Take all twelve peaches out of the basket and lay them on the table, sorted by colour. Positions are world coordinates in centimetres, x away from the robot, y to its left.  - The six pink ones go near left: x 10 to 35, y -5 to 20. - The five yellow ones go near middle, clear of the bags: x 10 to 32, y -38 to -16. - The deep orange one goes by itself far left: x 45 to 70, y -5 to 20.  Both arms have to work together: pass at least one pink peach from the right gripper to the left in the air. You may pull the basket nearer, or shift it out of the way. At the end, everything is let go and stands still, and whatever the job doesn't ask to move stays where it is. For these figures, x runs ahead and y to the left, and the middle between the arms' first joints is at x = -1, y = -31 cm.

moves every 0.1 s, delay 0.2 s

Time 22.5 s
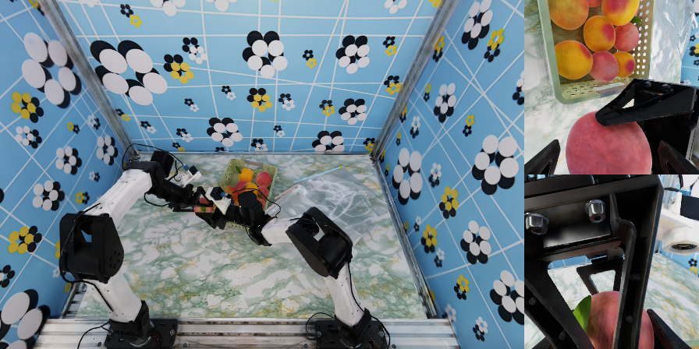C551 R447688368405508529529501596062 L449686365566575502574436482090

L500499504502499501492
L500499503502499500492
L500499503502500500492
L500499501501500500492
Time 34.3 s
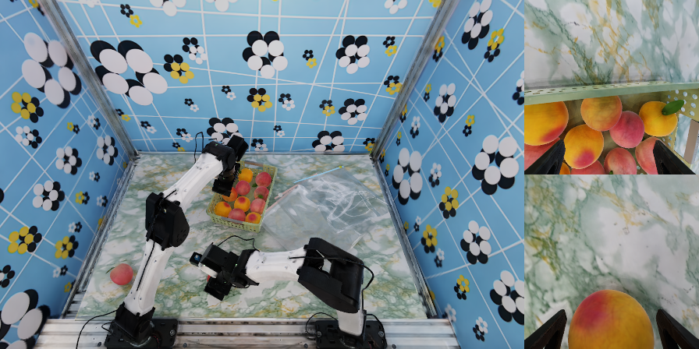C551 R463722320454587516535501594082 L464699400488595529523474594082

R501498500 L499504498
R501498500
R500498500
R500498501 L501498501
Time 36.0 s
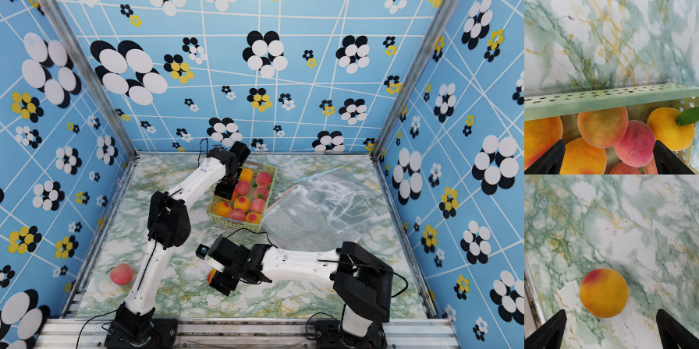C551 R469708320451585519537500593082 L465706401487595529525475593082

R578493520503519505500 L494532503496499502500
R576494521504521506507 L494524502497499501495
R575493522505523507507 L493519501497499501495
R573491523506525507507 L493516501497499501492
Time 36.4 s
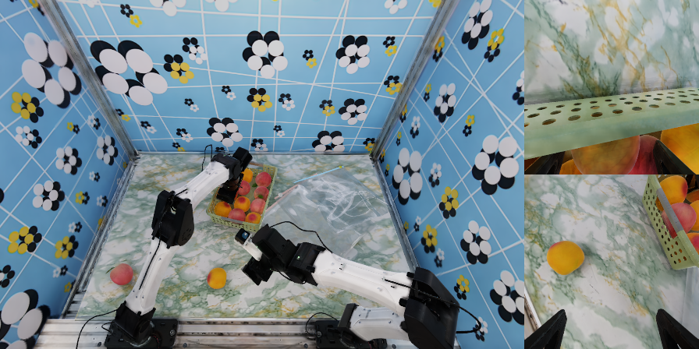C551 R493698326447578533553500585082 L465715402486595527526477594082

R573491524507527507500 L494513501497499501492
R572490525507529506500 L494513500497500501492
R572490525507531505500 L494513500497500501492
R568491523506530504500 L495511500498500501492
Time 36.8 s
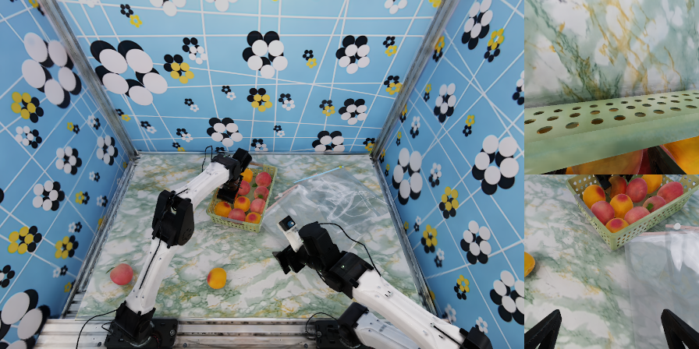C551 R519692335452568555576500565091 L465717402485595527526477594072

R564493521505529503500 L497508500498500501492
R552497516502523502500 L500505499499500500492
R541499513500519501500 L501503499499500500492
R522502508499510501500 L501502499499500500492
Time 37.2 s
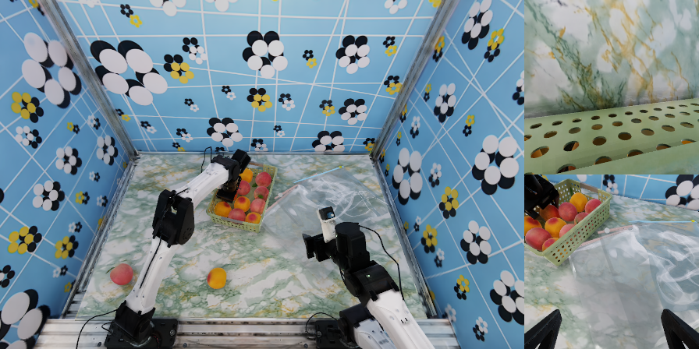C551 R543687343473558577594500533091 L463719403484595525525479594061

R508502505499504501500 L500502498499500500492
R500502504 L501501499500500500495
R498502503 L501501499500500500506
R498501504
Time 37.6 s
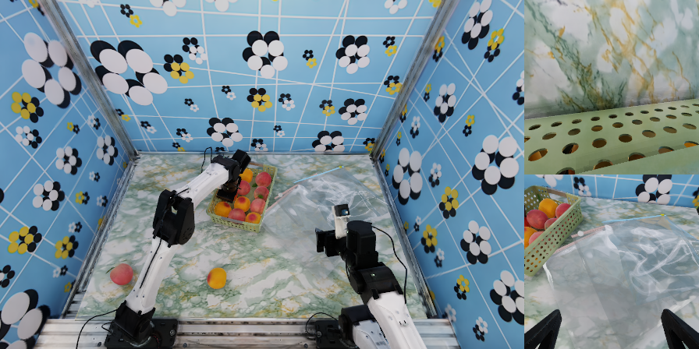C551 R554686345486557581599499517091 L464720403484596525525479594059

R498501503
R498500503
R498498503
R498496503
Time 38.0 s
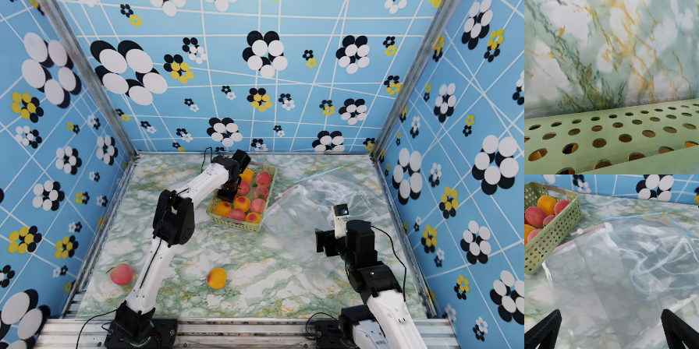C551 R554687345486558580599499517091 L464720403484596525525479594059

R499496502
R499497501
R500497501
R500498501
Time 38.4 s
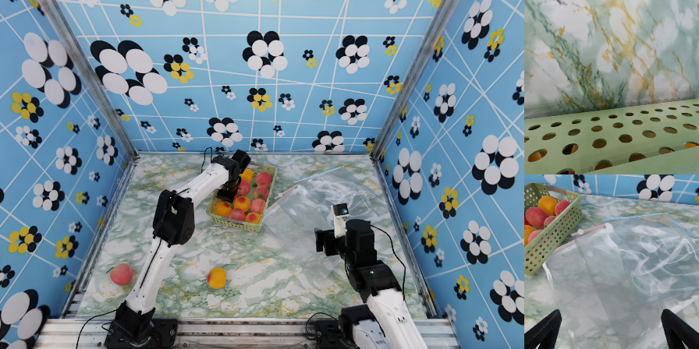C551 R554687346486558580598500517091 L464720403484596525525479594059

hold
hold
R486498509500495500500 L499487495499503500500
R472498517499490500500 L499473490498505501500
R455505525492484499500 L499449487499512501500
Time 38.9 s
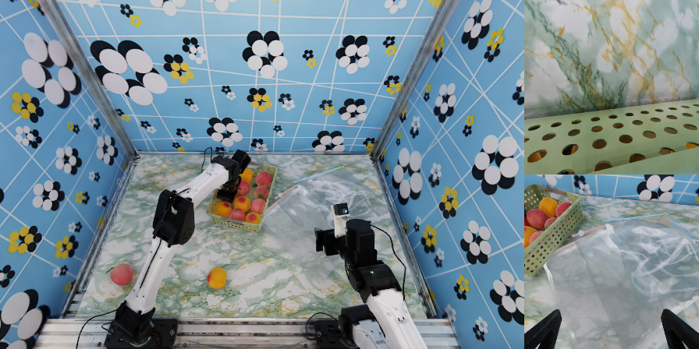C551 R554687346485558580598501517091 L463720403484595525525479594059

R444510528487480499500 L499426483500518501500
R438511530482480497500 L486408494504520500500
R436512529479480496500 L475395509509521499500
R437510527477481495495 L453412516508519500500
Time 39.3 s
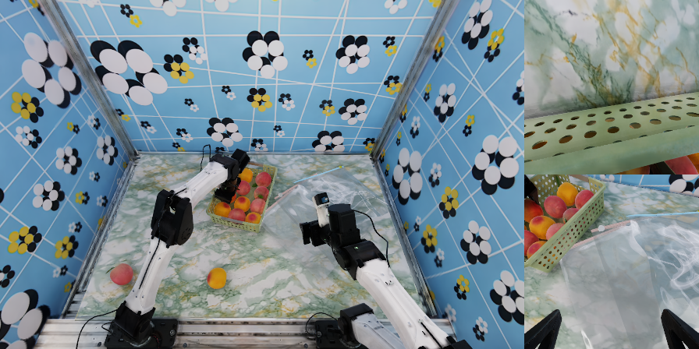C551 R540691354475568569595503533091 L462715399484596521535485593059

R440513523475482494495 L429438517503517504500
R442517520473483492492 L415465514498516507500
R443518517472483491492 L417480515496518507500
R445518516474485491493 L423484515497520506500
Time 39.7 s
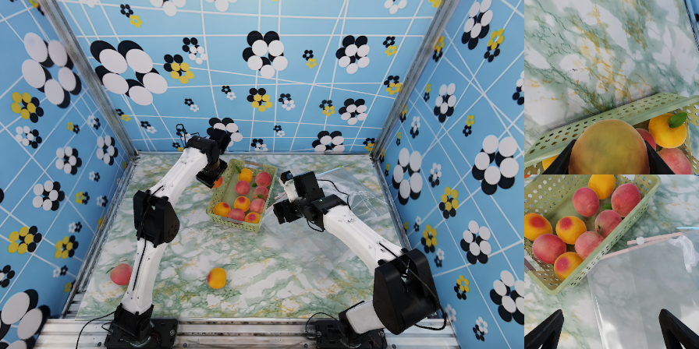C551 R518691369466581548587508548086 L447696404486595527548482586059

R448519513476486492500 L427483518500521506500
R452522512480487493500 L428486521502520506500
R454524514484488494500 L427490524504519505500
R464530508487490494500 L428499530506517505500
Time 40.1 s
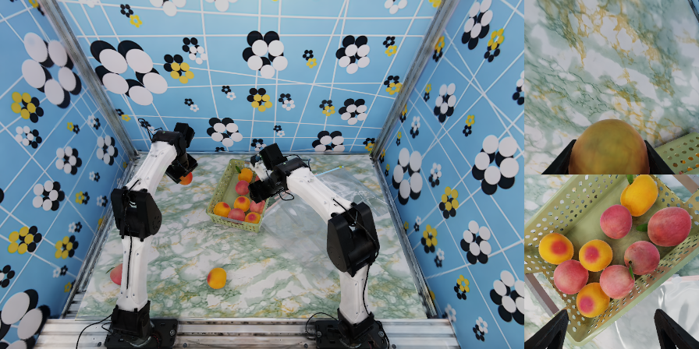C551 R497693384464589529581514557078 L419696408483596521559493580059

R473535501489492495500 L429508535507515505500
R489531488489494494500 L445524528504514504500
R498522484491495495500 L461535519501513503500
R502513483493496495500 L482534512500512502500
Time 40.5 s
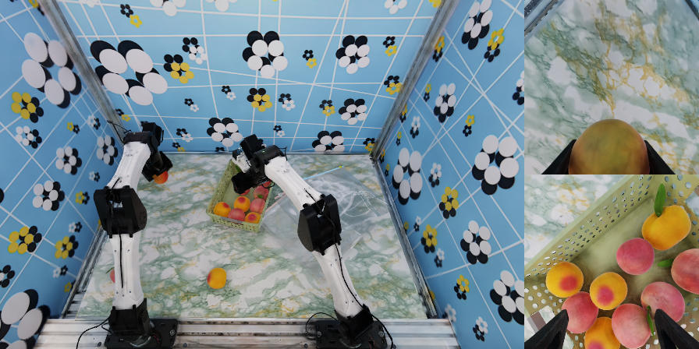C551 R484697394462590523577517561078 L396700411482596521567497574059

R501509485494496496500 L496530512500511501500
R501509486495496496500 L502520515503509501500
R500509487495496497500 L501514516504506501500
R500511488495497497500 L501509513504504500500
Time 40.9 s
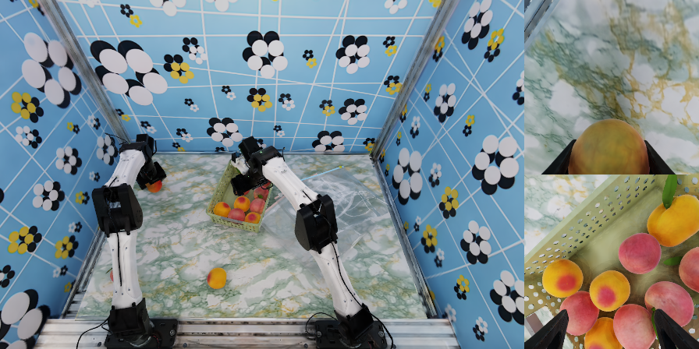C551 R483700393464591519577518561078 L385716412482597515574503568059

R500510491496498498500 L501506511504503500500
R501509495497499498500 L502505510504502500524
R501506498 L502505509504502500524
R501503499 L502502509503502500514
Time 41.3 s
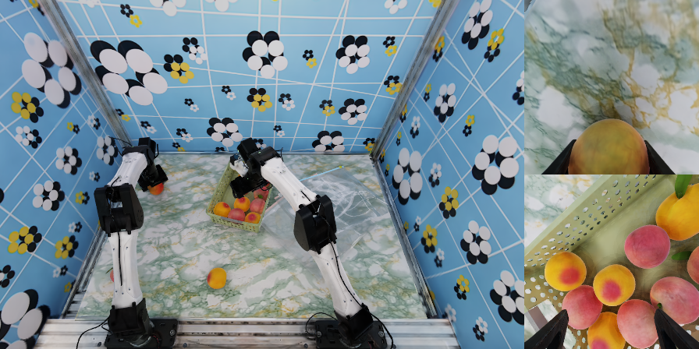C551 R483701390465593515576518563078 L385721412482597515576504565063

L501495511505502500500
R500498501 L501491513506502500500
R500498501 L501489513506502500500
R500498501 L501489510505501500500
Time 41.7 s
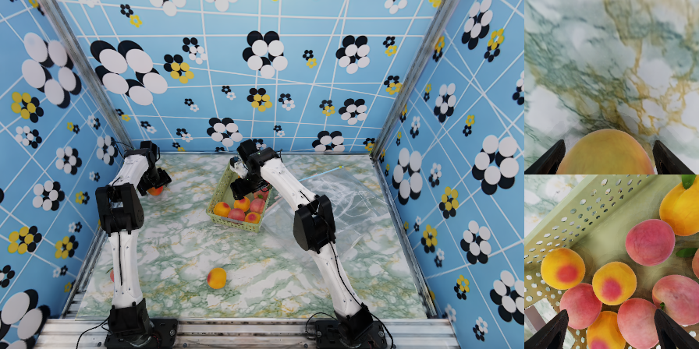C551 R484703390466593513576518563078 L385724411482597514576505565081

R500498501 L501490508504501500500
R500498501 L501490507503500500500
R500498501 L501491505
R500498501 L501494503
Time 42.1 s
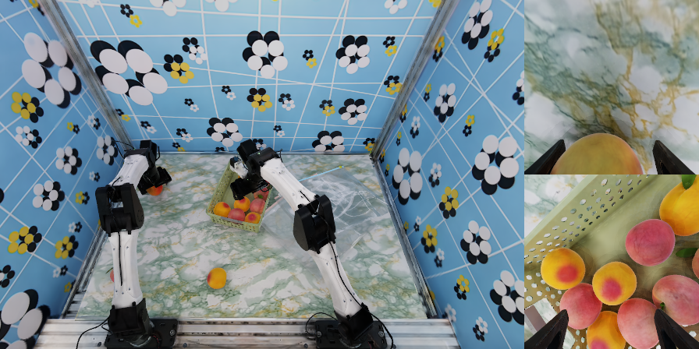C551 R484703390466593513576518563078 L385723413483597517576503564081

R500498501 L501500498
R500498501 L500501497
R500498501 L500501497
R500498501 L500500497
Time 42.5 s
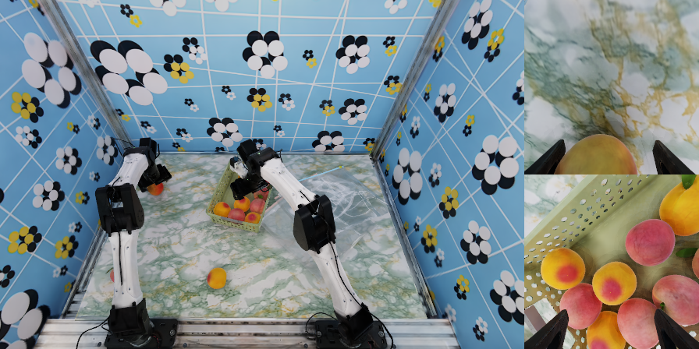C551 R484703390466593513576518563078 L385722415482597519577501564081

L500501497
L500500498
hold
hold
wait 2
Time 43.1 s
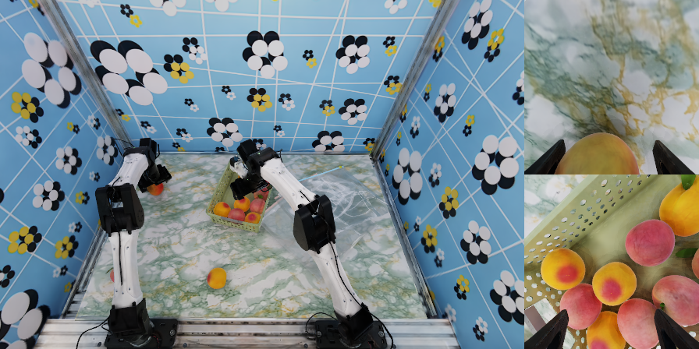C551 R483703390466593513576518563078 L386722414482597518577502564081

hold
R495509506501501501506
R489519512502502501506
R487529511
R486540508499501499500
R489542504
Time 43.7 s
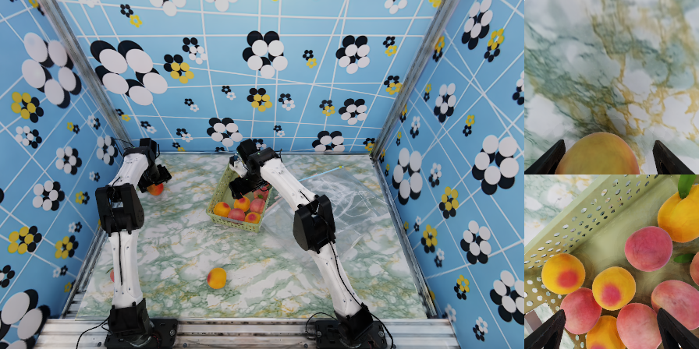C551 R482704391465592516576518563083 L386722414483597518577502564081

R492542501497500498500
R496535499497500498500
R498531498497500497500
R499525498498500498495
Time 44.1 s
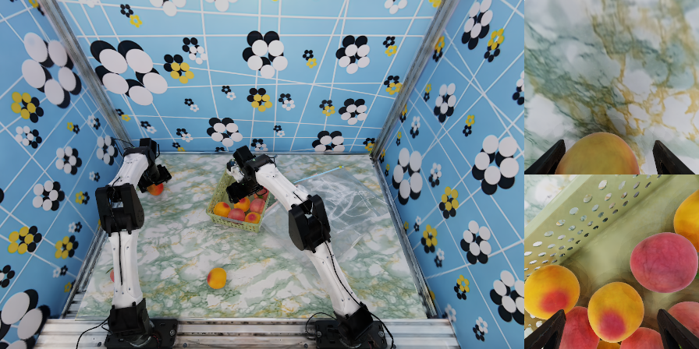C551 R479713393465592515575519563083 L386722414483597518577502564081

R499521497498500498495
R500518497498500498492
R500513498498500498492
R500513499498501498492
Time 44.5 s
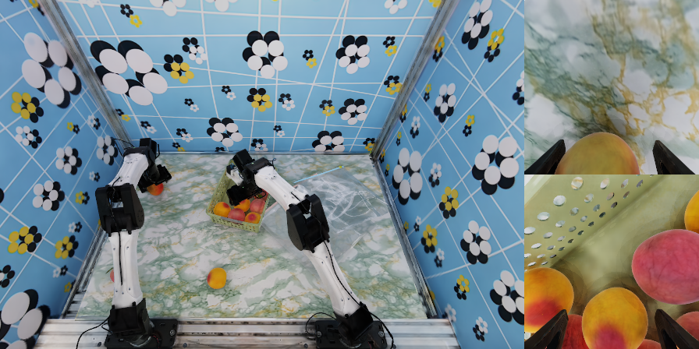C551 R478717392465593514575519563078 L386722414483597518576502564081

R500513498498501498492
R500511498498501498492
R500507499499500499492
R500503499499500499492
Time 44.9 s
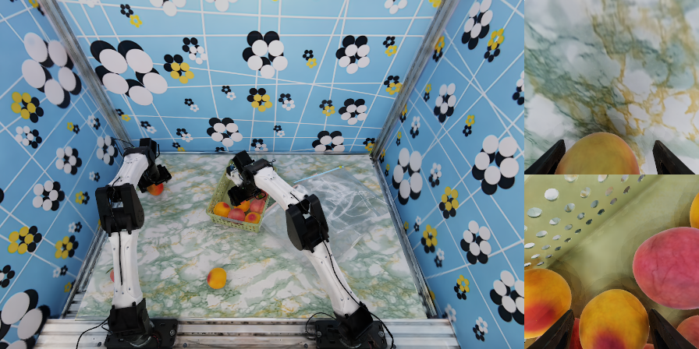C551 R478719392466593513575519563066 L386722414483597518576502564081

R500502499500500499492
R500501499500500499492
R501501499499500500492
R501501499499500500495
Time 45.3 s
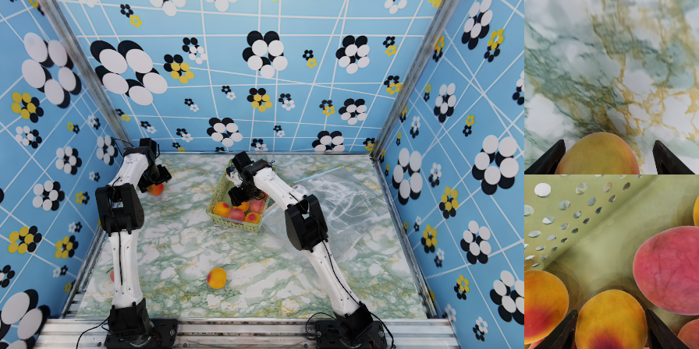C551 R478719392467593513576518563060 L386722414483597518576502564081

R501501499499500500495
R505488495499501499506 L502487494498502500500
R510475491498502498500 L505473488496503499500
R513450492501505500500 L518454492500508500500
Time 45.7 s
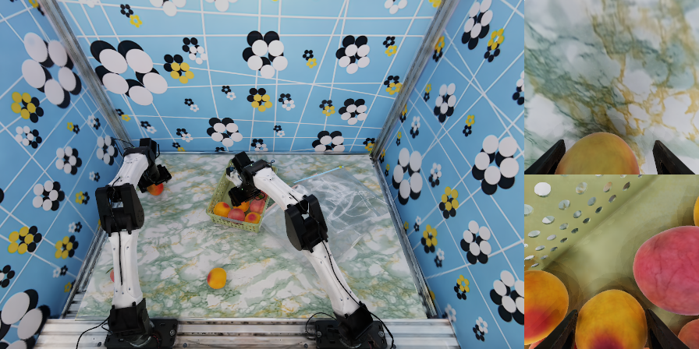C551 R478719392467593513576518563060 L386722414483597518576502564081

R515425493504507501500 L531439497505512501500
R512404488509507504500 L555442496507520501500
R510391483513507506500 L572446496508525501500
R512411462512506504500 L582463491506529500500
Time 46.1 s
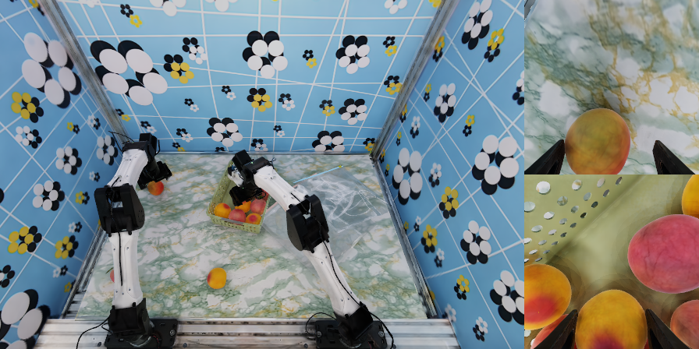C551 R480716390470595511578518560060 L388715413483597517578503562081

R513440444508505501500 L583479492504530500500
R515475430505503500500 L580490491503530500500
R513492431507502501500 L577492491504530501500
R512502436510501504500 L577489490505530500500
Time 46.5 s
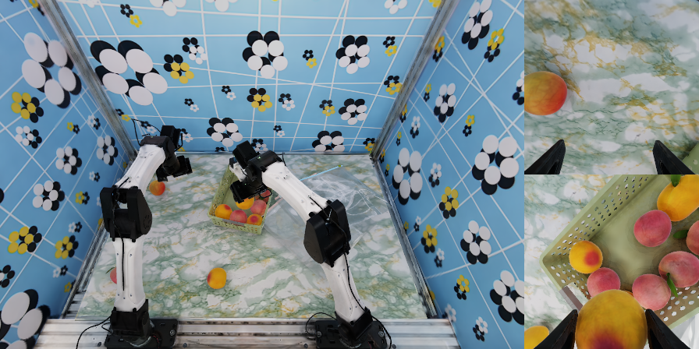C551 R484691375469593519581515557060 L417701410490596527594500535081

R507502444513500508500 L577483491506530500500
R503515460513501509500 L578480494507529499500
R501528472511501508500 L578481496508527499500
R500536490509503505500 L577484502509524498500
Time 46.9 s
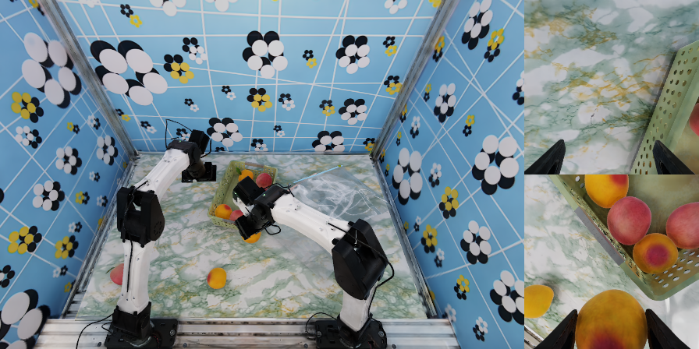C551 R491699347472594517579512560060 L443701406498596529600501506081

R500536500507503504500 L573496506508522498500
R496523509507503505500 L553519505503516500500
R495519511507502505500 L534538502498512502500
R496515508505502503500 L516535501497507502500
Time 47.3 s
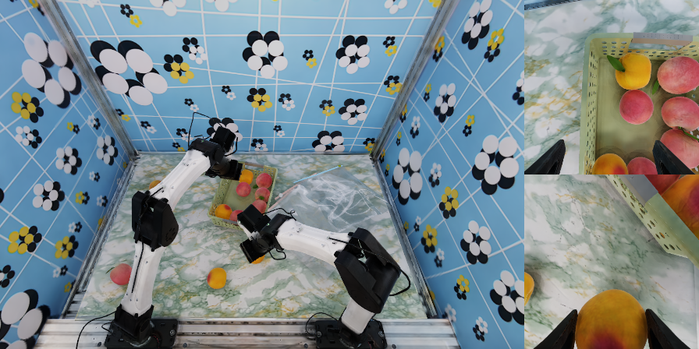C551 R494714338473594519579511560060 L468693406509591539598498481081

R499513505504502502500 L506522504499504501500
R499506505504501502522 L503511505
R500501505504501502522 L503508504
R500499504503501501513 L502509503
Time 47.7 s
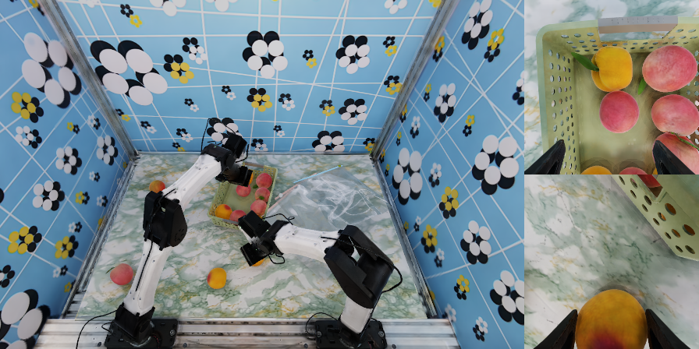C551 R494720339472594520580511559060 L474700405510593536597500475081

R500498504503501501500 L502509503
R501498504 L501509502
R500497504503500501500 L501508501
R500497503 L500508500
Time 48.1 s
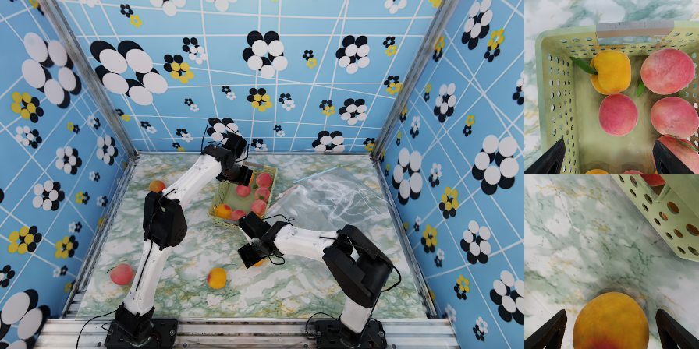C551 R493721339472594521580511559081 L475700406511592537596499473081

R501497502 L499506500
R500497502 L499503500
R500496501
R500496501 L499498500
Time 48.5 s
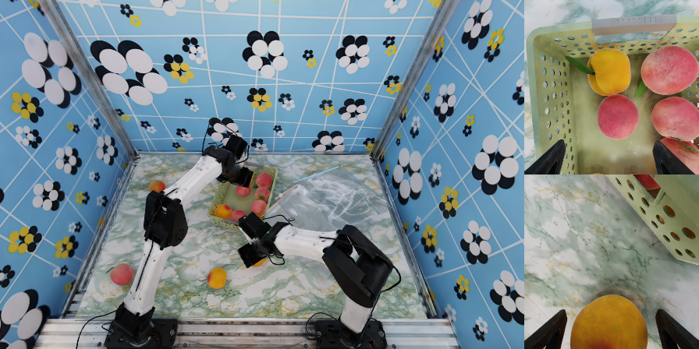C551 R493721340472593522580510559081 L475702406511592537596500472081

R500496501 L499498500
R500496501 L499498500
R500497501 L499498500
L499498500
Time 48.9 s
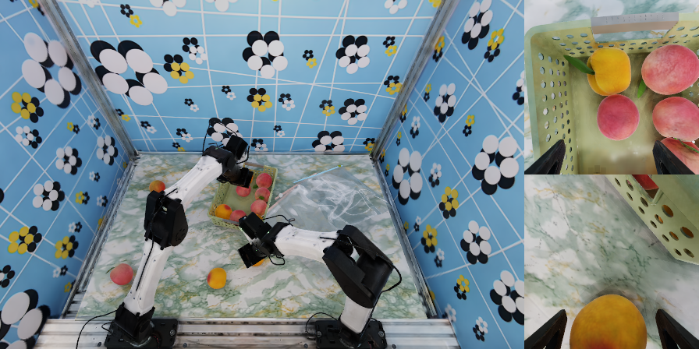C551 R493721340472593523580510559081 L475703406511593536596500472081

L499498500
L499498500
L500498500
L500498500
R505484496 L506507502502500499500
R511468492500498498500 L512517504503500498500
R525446496506500504500 L512527505
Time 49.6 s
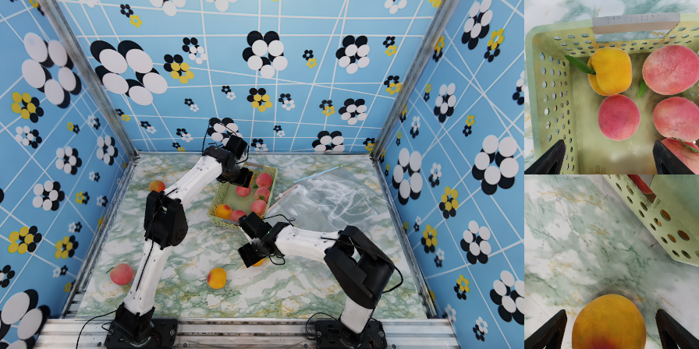C551 R493720340471593523580510559081 L475703406511593536596500472081

R537433503513501509500 L511528508503500499500
R560441508519507511507 L511526509
R577459507520511509507 L510528508501499499500
R585477506521516506508 L508528504
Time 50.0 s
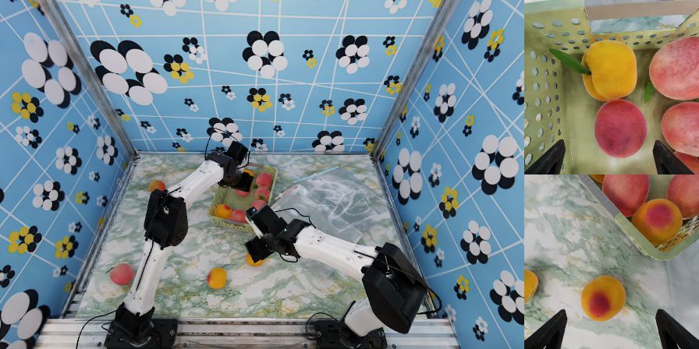C551 R501702340463587534580511559083 L476711407511592537596499472081

R585482510522519505500 L507527501498499501500
R580480513523522503500 L506519500499500501495
R577478515522524502500 L506512500499500500495
R562481513517521500500 L506506500500500500492
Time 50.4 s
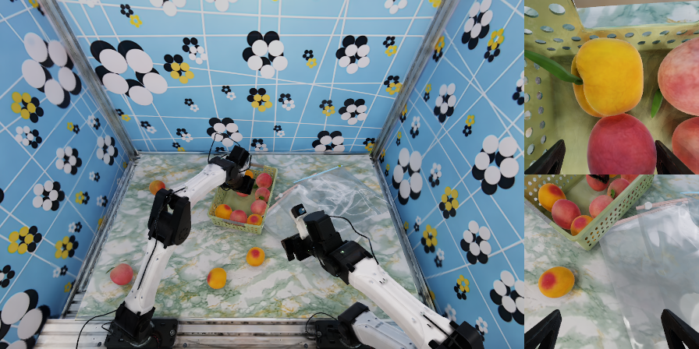C551 R527694341465575556588507546091 L476717409511592537596499473081

R551484512512518500500 L506504500500500500492
R527490509507510500500 L505504500501500500492
R510496506503504500500 L505504500500500500492
R499499504 L505504500500500500492
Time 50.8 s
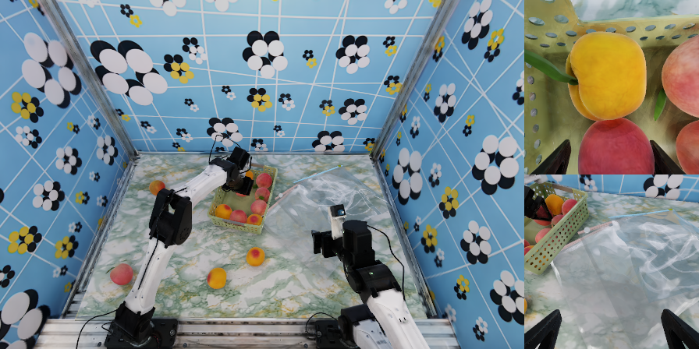C551 R551687344483559579598501520091 L476719409511593536596499473071

R497498504 L503504499500499500492
R497498504 L502501500500499500492
R497498504 L501497502501499500492
R498499503 L500497502501500500492
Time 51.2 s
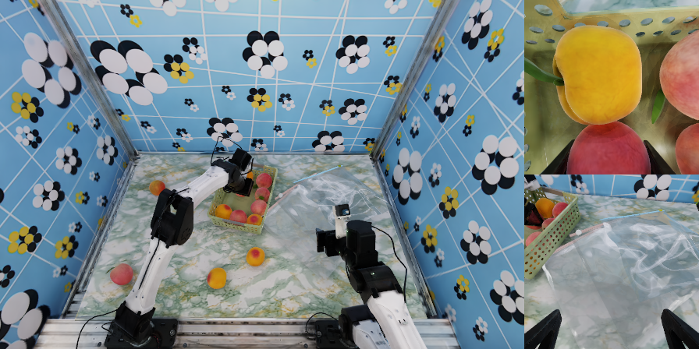C551 R555687345487558580599500515091 L478721408511593535596499472060

R498500502 L500497501501500500492
L499498501500500500495
L499498501500500500495
L499498501500500500506
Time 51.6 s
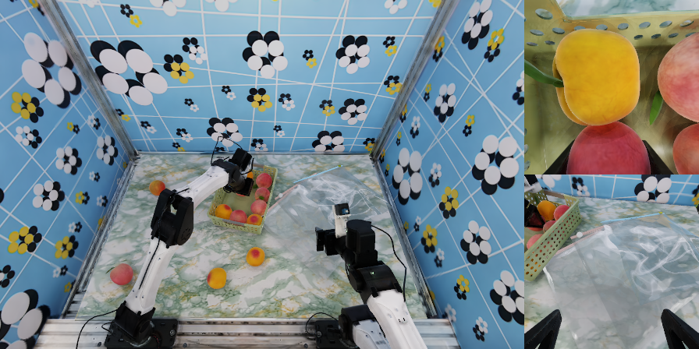C551 R554686346487557581599500516091 L478720409511593536596499473057

hold
L498501499
L498501499
R483500507499492501500 L492489487495500503500
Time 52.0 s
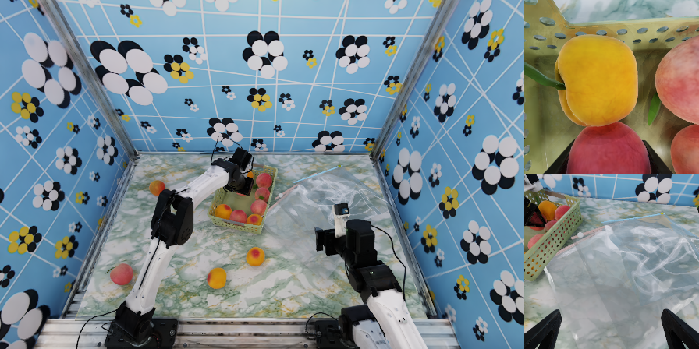C551 R554686346486557581599500516091 L478720409512592536596499473057

R466499515498485502500 L487477476491501506500
R444504521492477502500 L492446485497502502500
R431501525489472502500 L498417499506502497500
R424496529486471503500 L481411495510500495500
R423496529484471503500 L460416483509499496500
